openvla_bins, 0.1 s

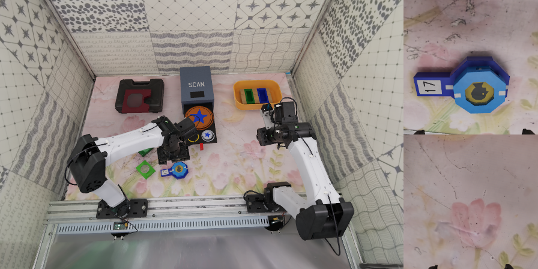R 254 5 875, -12 5 99, 97 -20 12, 46. L -110 106 898, 0 49 87, 98 -15 9, 74. Camera 941, 0 -49 -87

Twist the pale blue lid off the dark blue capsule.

128 128 128 128 128 128 131 128 130 130 127 128 128 213
